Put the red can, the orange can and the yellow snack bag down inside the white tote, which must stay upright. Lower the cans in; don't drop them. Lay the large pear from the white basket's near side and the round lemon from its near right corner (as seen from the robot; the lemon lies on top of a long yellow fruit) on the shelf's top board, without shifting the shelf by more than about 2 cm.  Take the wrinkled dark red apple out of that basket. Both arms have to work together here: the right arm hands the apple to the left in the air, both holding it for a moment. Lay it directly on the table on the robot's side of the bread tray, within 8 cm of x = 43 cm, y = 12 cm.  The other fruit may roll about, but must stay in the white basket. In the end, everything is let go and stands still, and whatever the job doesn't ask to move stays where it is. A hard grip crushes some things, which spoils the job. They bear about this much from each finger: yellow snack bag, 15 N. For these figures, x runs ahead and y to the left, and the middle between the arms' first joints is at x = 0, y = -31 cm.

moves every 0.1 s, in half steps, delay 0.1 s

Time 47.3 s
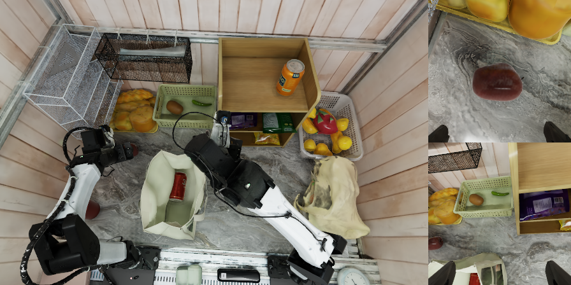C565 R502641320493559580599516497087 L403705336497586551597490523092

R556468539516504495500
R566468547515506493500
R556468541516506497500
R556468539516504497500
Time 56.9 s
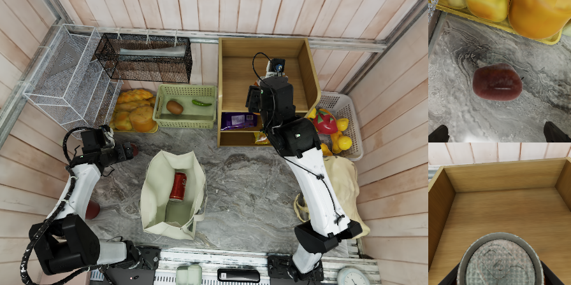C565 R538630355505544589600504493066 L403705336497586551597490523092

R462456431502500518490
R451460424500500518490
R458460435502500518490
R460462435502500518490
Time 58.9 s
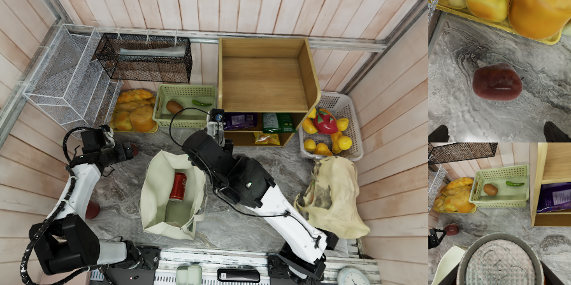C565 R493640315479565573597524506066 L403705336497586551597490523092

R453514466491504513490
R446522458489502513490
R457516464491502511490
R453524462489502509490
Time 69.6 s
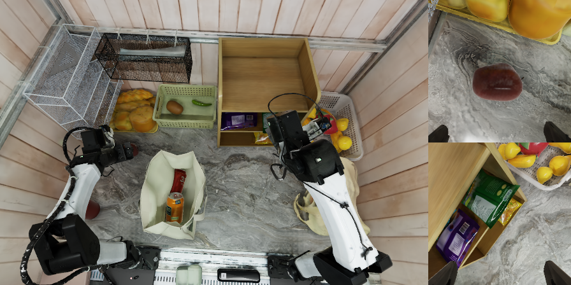C565 R557649322526577559555538426084 L403705336497586551597490523092

R554530522490510499500
R550536522490508499500
R552540524488508499500
R567548528488512499500
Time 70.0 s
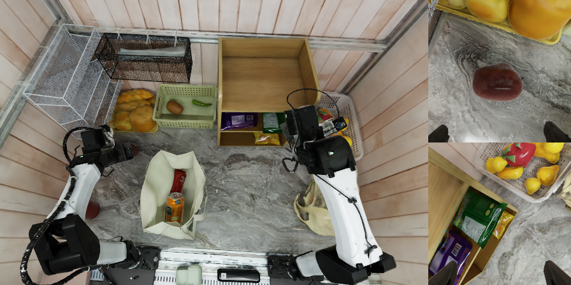C565 R568651324531577555547538420084 L403705336497586551597490523092

R550542524488510499500
R547550528486508499500
R551554532484508499500
R565564539484512499500
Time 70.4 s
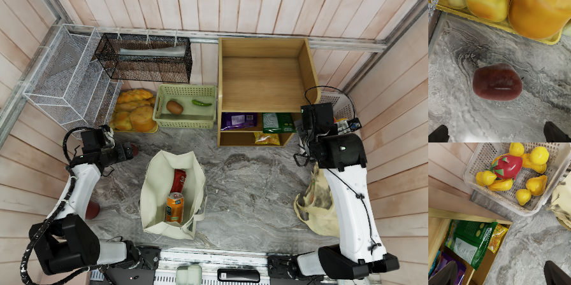C565 R579652326537578551539537416084 L403705336497586551597490523092

R551560534484508499500
R547560534484508499500
R551564534484508499500
R563570539484512499500
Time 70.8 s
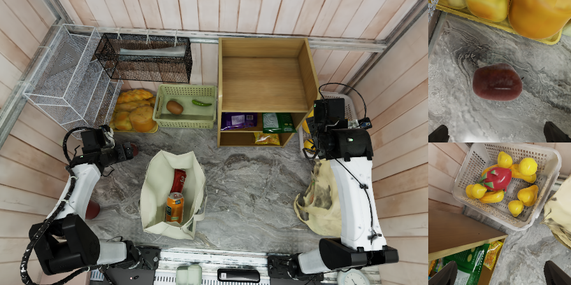C565 R590656329542579546531535412084 L403705336497586551597490523092

R553560534486510501500
R551562534486510501500
R553562536486510499500
R566566541488514499500
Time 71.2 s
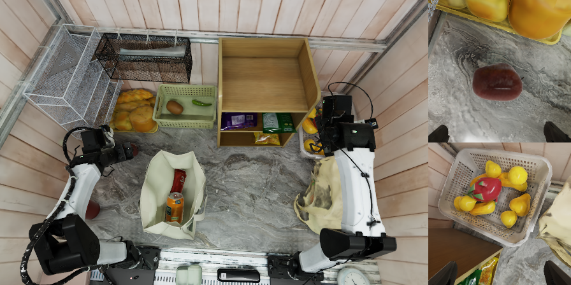C565 R600662332546580538523531408084 L403705336497586551597490523092

R553556536490512499500
R551558536490512497500
R553560538490514495500
R566568541489520493500
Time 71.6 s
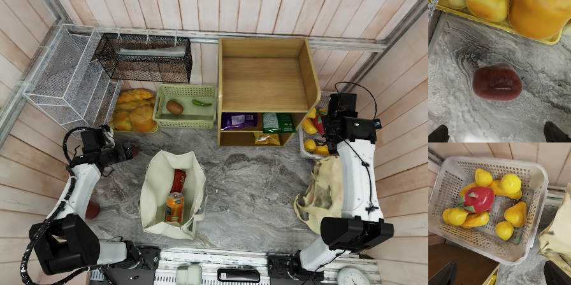C565 R609669335549581532516528405084 L403705336497586551597490523092

R557562531490518495500
R555570529487520493492
R553570530489520493492
R559580535489524491500
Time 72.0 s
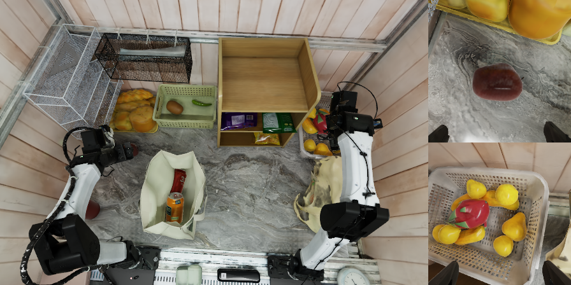C565 R617676339553581525508525403079 L403705336497586551597490523092

R550574526489520493500
R548580522487522491500
R548582522487524489500
R550584524489524489500
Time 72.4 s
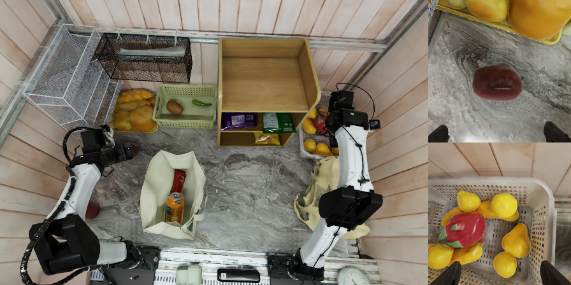C565 R624684343558580517499522403077 L403705336497586551597490523092

R544582516487522491500
R539578507485520491500
R533564505489516491500
R528560500487514491500
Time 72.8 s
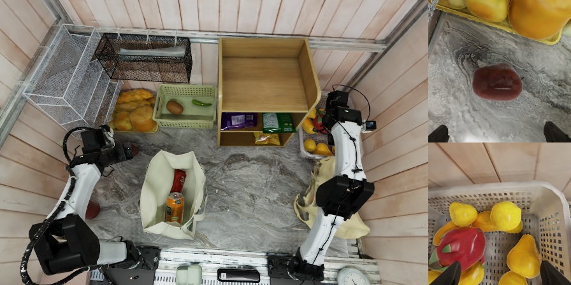C565 R630693347563577511490521403077 L403705336497586551597490523092

R524560496485512493500
R522560498488512495500
R520558496488510495500
R518554494486508495500
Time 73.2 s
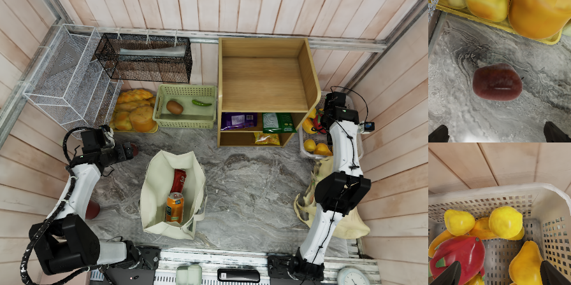C565 R632697348565576507486521403077 L403705336497586551597490523092

R518550496488508495500
R518552496488508497500
R516552495486508497500
R511548493486506497500
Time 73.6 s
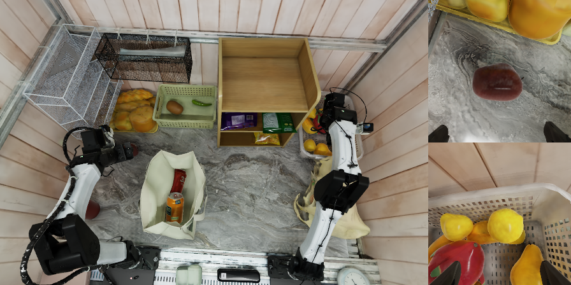C565 R634699349566575505483521404077 L403705336497586551597490523092

R509542491486504497500
R505542488484502499500
R505540488484502499500
R505540488484502499500
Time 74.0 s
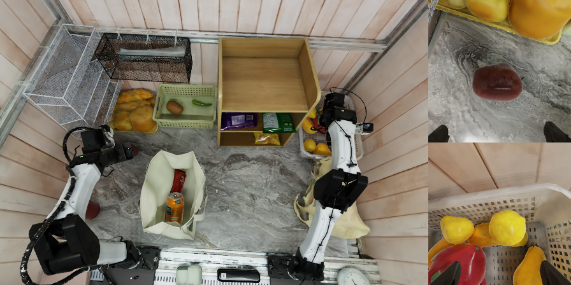C565 R635700350567574505482522404077 L403705336497586551597490523092

R505540488484502499500
R503538488486502499500
R501524490490502501500
R501508494
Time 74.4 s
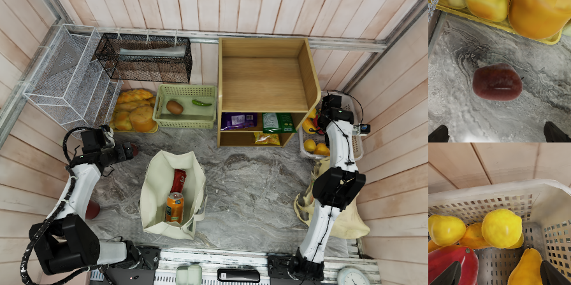C565 R635704349567574500482517403077 L403705336497586551597490523092

R502500496
hold
hold
hold
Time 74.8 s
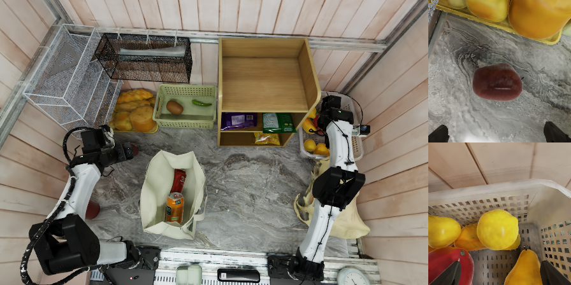C565 R635705348567574499481515403077 L403705336497586551597490523092

hold
R518518504
R535534507502502498500
R535534507
R537544505
R529546506
R527544508
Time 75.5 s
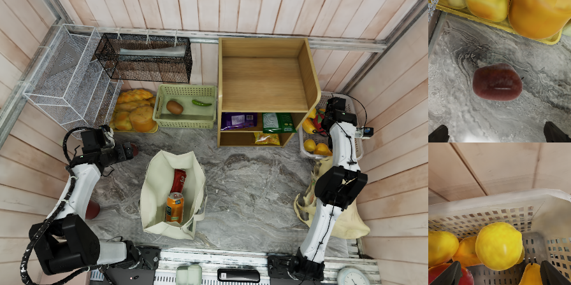C565 R641708348568574498478517404077 L403705336497586551597490523092

R525542508498496500500
R519536506
R512534505
R508532505
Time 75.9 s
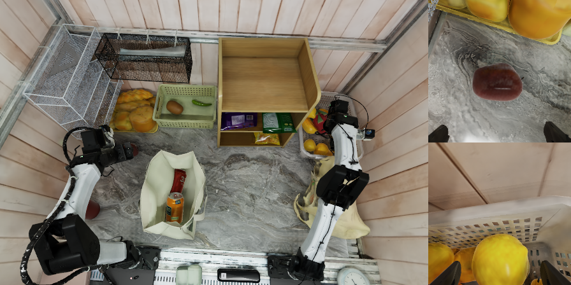C565 R645712348568573498478518404077 L403705336497586551597490523092

R508532505
R508534503
R510534501
R508532501
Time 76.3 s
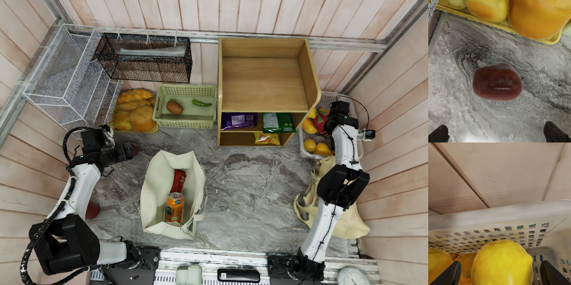C565 R647714348569573498478518404077 L403705336497586551597490523092

R504528504
R498524504
R496522502496496502500
R494520502
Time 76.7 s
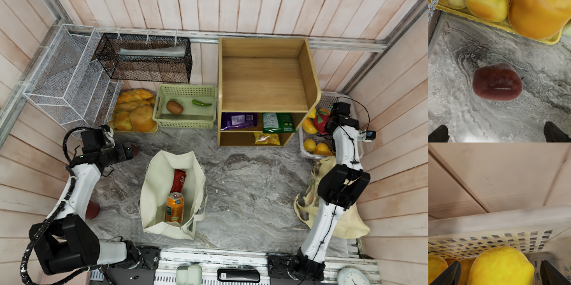C565 R649715348569573498478518404077 L403705336497586551597490523092

R494520502
R494518502
R496514502
R496506504
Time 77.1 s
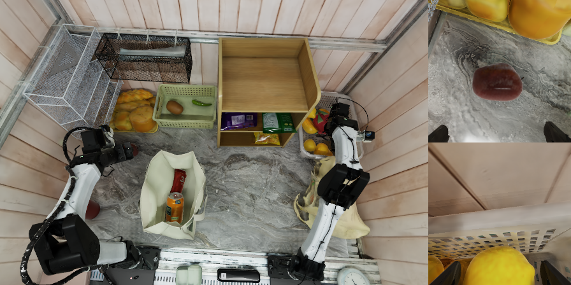C565 R649717348569573497479517404077 L403705336497586551597490523092

R496502502
R496500502
hold
hold
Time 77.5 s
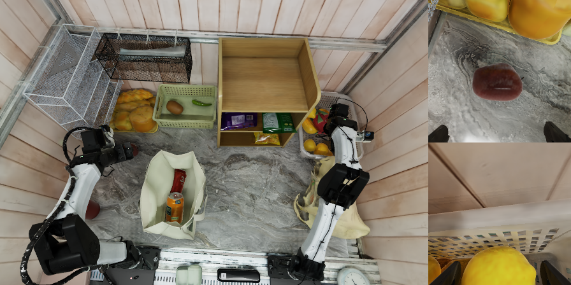C565 R649718348568573497479516404077 L403705336497586551597490523092

hold
hold
hold
hold
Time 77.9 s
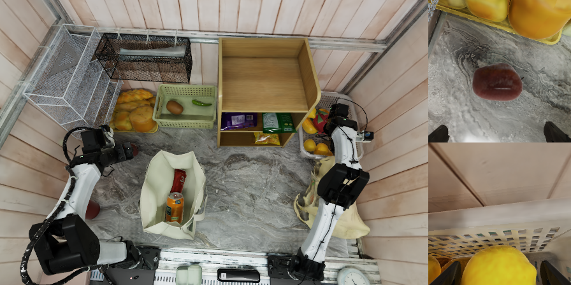C565 R648718348568573497479516404077 L403705336497586551597490523092

hold
R500496500
R500496500500500500495
R500496500500500500495
R500496500500500500493
R500496500500500500493
R500494500500500500493
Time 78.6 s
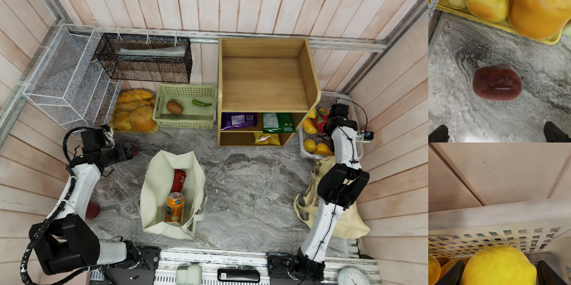C565 R648718348568573498479516404069 L403705336497586551597490523092

R500494500500500500493
R500494500502500500493
R500494502502500500493
R500494502502500500493
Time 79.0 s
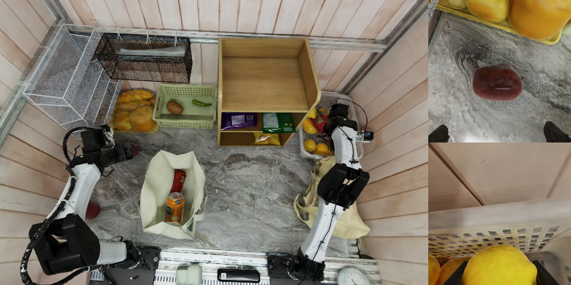C565 R648718348568573497479516403059 L403705336497586551597490523092

R500494502502500500493
R492474501502496500493
R484454499502492498495
R472426496502484498506
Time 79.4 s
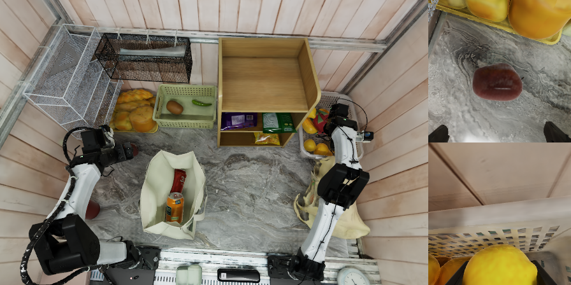C565 R648718348568574497479515403057 L403705336497586551597490523092

R459398495504478498500
R442366497508470495500
R432348498509462493500
R421348491509456493500
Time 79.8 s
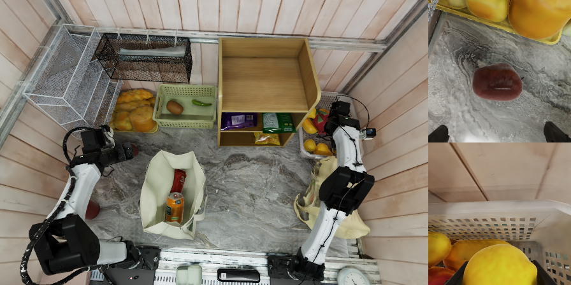C565 R642707346567574503489514402056 L403705336497586551597490523092

R415356489509452493500
R408368484509448493500
R404378482507446493500
R398386481509444491500
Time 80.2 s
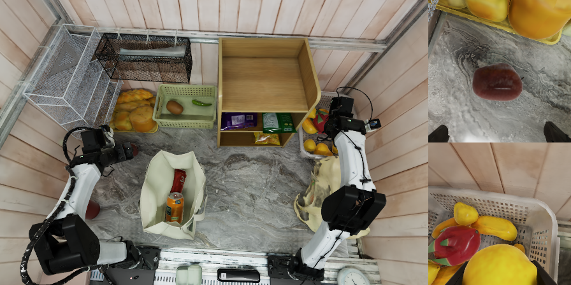C565 R628686342566572521513517402056 L403705336497586551597490523092

R394390481509444489500
R390398481511444489500
R388402483511444489500
R388410485513444489500
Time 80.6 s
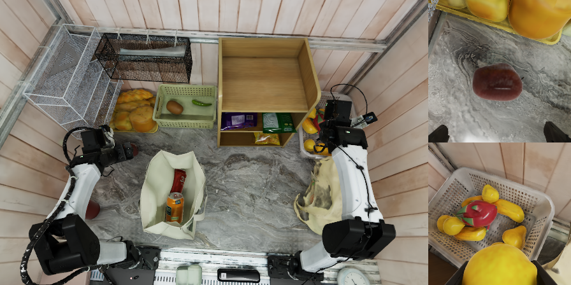C565 R612669337559569541540518410056 L403705336497586551597490523092

R389414487513446487500
R389420493515446487500
R390422501515446487500
R401430510515450489500
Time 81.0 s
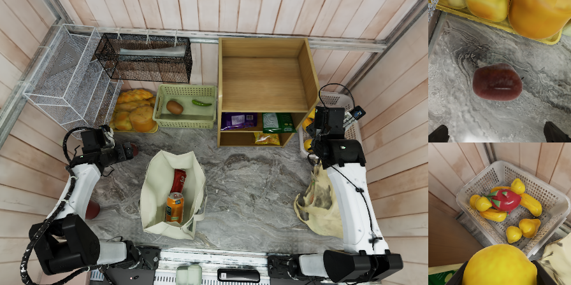C565 R594657334549565559565518426056 L403705336497586551597490523092

R409436518515454489500
R424442523517462491500
R426434532521462492500
R425422540525462492500
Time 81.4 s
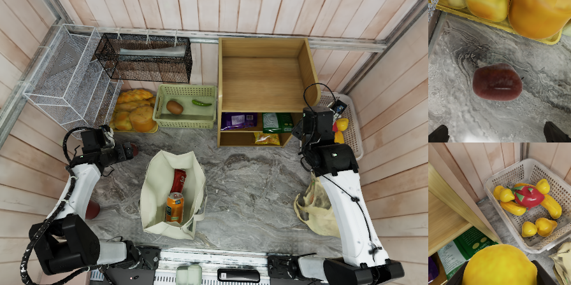C565 R580653336537563568581514443056 L403705336497586551597490523092

R429420542526464494500
R426424554528464494500
R423438565523462492500
R426452569521464492500
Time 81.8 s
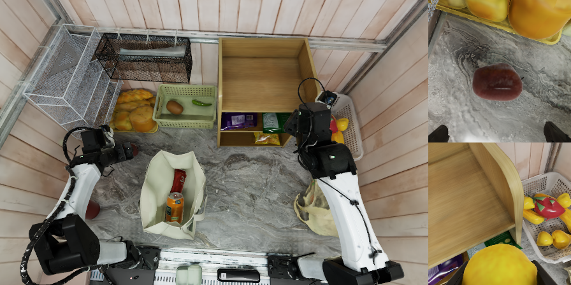C565 R571645340527556578590515459056 L403705336497586551597490523092

R424458575521462492500
R422454575523460492500
R424450575524462494500
R422452579526462494500
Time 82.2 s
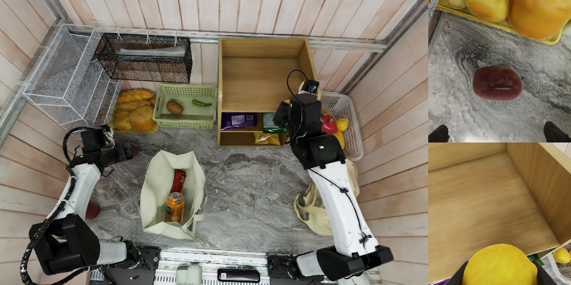C565 R561644349515553583596511475056 L403705336497586551597490523092

R421456581526460494500
R422462579526462494500
R420468579526460494500
R418472579528460494500
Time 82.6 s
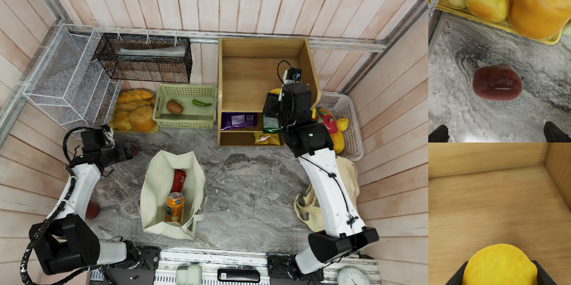C565 R552643359503550587599508492056 L403705336497586551597490523092

R422472575528462494500
R429474568528464496500
R437474560526470496500
R446470551526474498500
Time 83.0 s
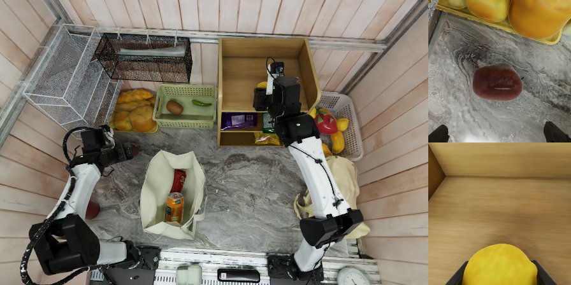C565 R543647369491547588600503509056 L403705336497586551597490523092

R454466544524478500500
R463468531522482502500
R466472529520484502500
R468476527518486502500
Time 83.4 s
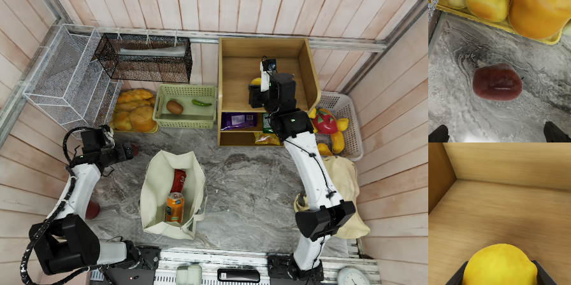C565 R539647374485544589599501517056 L403705336497586551597490523092

R470480529518488502500
R470482529516488503500
R470484527516488503500
R470488527514488503500
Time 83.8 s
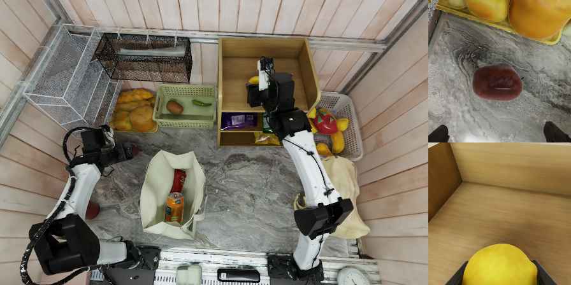C565 R538647376482542589598500520056 L403705336497586551597490523092

R474490524514490503500
R476488520512492503500
R479488518510492503500
R481488516510494503500
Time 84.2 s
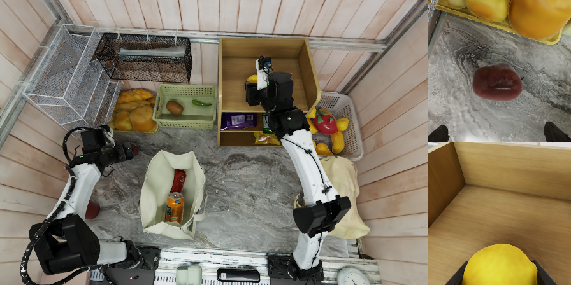C565 R536647377480540589597499522056 L403705336497586551597490523092

R481488514510494503500
R483488513510494503500
R485488511508496503500
R487490509506496501500
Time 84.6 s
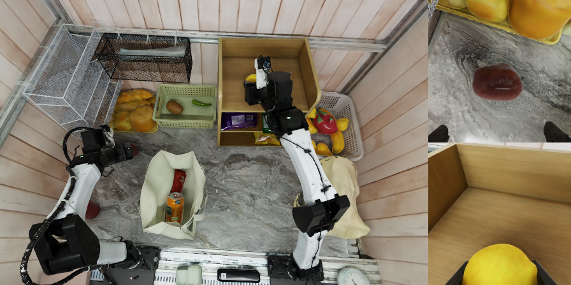C565 R535647379478538590597499524056 L403705336497586551597490523092

R492492505
R496492500
R500492498
R502492500
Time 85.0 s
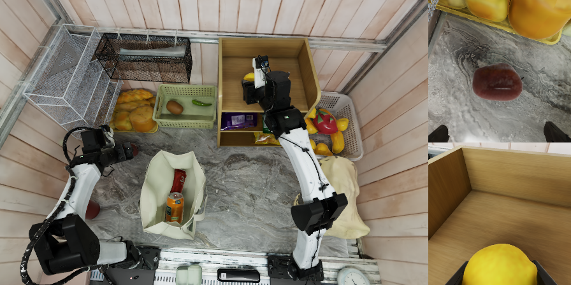C565 R534647380477537590597499525056 L403705336497586551597490523092

R502492500
R502494500
R502496500
hold
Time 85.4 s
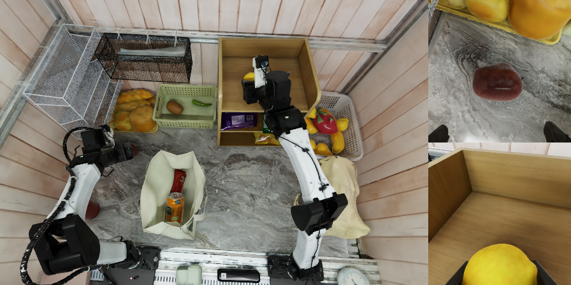C565 R534647380477537590597499525056 L403705336497586551597490523092

hold
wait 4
R502498500500502500524
R502498500500502500524
R502498500500500500515
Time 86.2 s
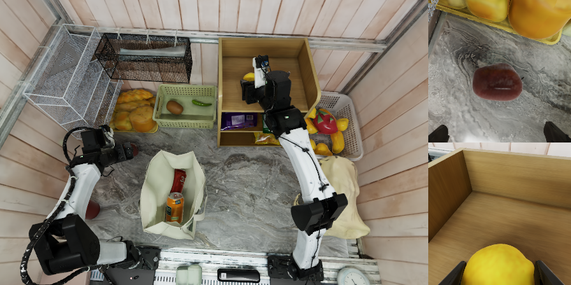C565 R534646380477536590597499525072 L403705336497586551597490523092

hold
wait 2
R506488481498502502500
R513472463496504502500
R521458438494508504500
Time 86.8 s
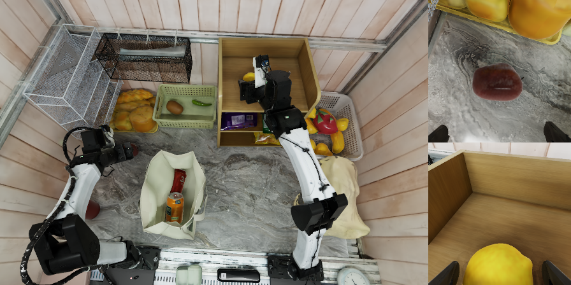C565 R534646380477536590597499525080 L403705336497586551597490523092

R531444415493510507500
R531440415493512507500
R541448414491518511500
R551474415483522511500
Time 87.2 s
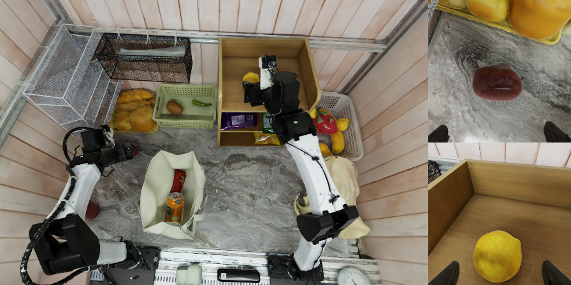C565 R537638371479536591597501522080 L403705336497586551597490523092

R559496413477526514500
R569510414473530514505
R579516415471536516505
R576520425473534516500
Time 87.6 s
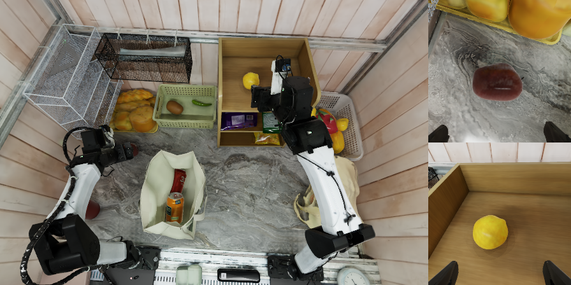C565 R543634360485541590599508512083 L403705336497586551597490523092

R584530431473538516500
R589540432471540516500
R577542439473534514500
R579544441473536514500
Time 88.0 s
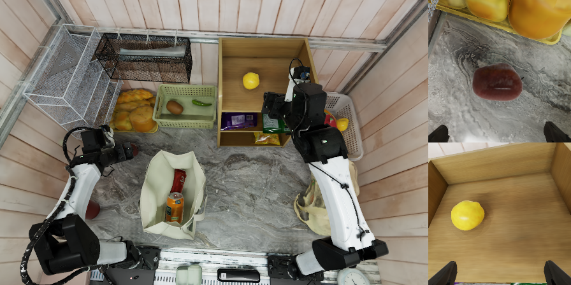C565 R553635352496549587599516495084 L403705336497586551597490523092

R583546439473538516500
R574544444477534514500
R577546443477538514500
R577550441475540516500
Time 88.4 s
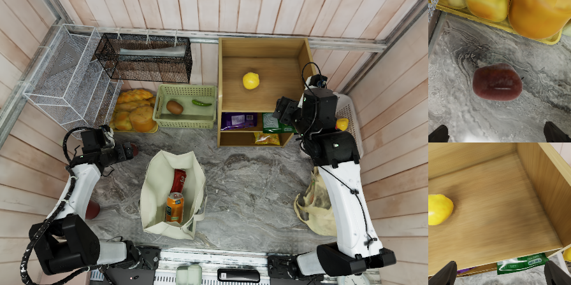C565 R563640346506557582595521479084 L403705336497586551597490523092

R570544448477536514500
R576552447477538514500
R578556445475540514500
R568550448477534512500
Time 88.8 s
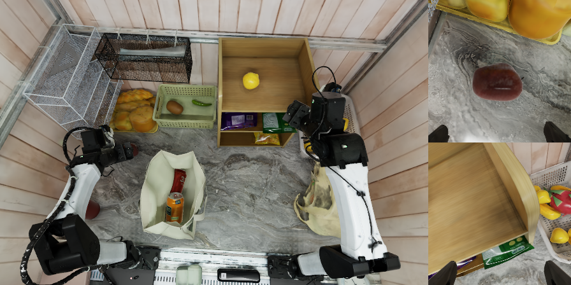C565 R572645342514564575589525462085 L403705336497586551597490523092

R572552452477538512500
R574558454477540512500
R567556456479536512500
R569568464475538512500
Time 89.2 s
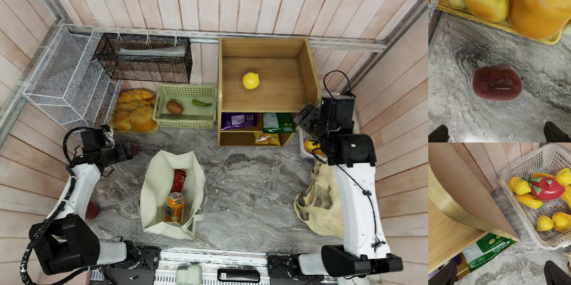C565 R582650338522570568579527446085 L403705336497586551597490523092

R570574470475540512500
R562572475475536510500
R565582484473538510500
R565584490473540512500
